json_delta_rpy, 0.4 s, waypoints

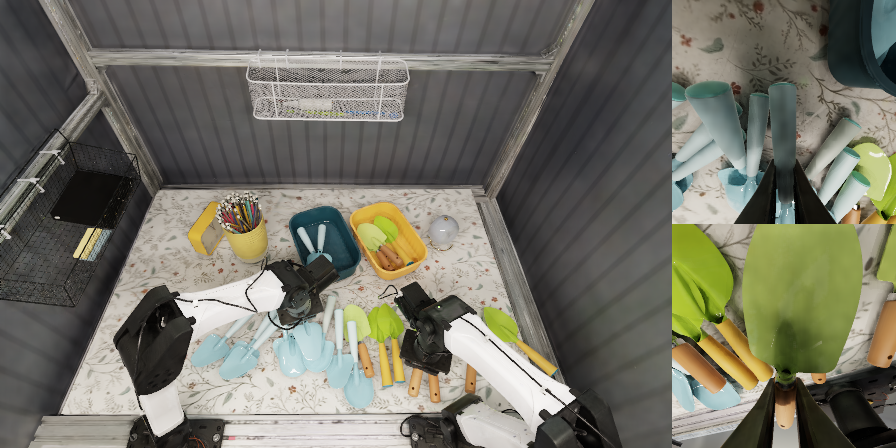R 134 -235 69, -3 -1 -100, -36 -93 2, 22. L 266 43 58, 24 1 -97, 33 -94 7, 18. Camera -106 -40 893, 62 -1 -79, -1 -100 0

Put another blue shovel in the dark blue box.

{"right": {"position": {"x": 3.4, "y": 2.4, "z": 34.8}, "rotation": {"roll": 1.0, "pitch": -1.6, "yaw": 0.0}, "grip": 0.00}, "left": {"position": {"x": 6.8, "y": -8.3, "z": 49.9}, "rotation": {"roll": -3.3, "pitch": -2.7, "yaw": 0.3}, "grip": 0.00}}
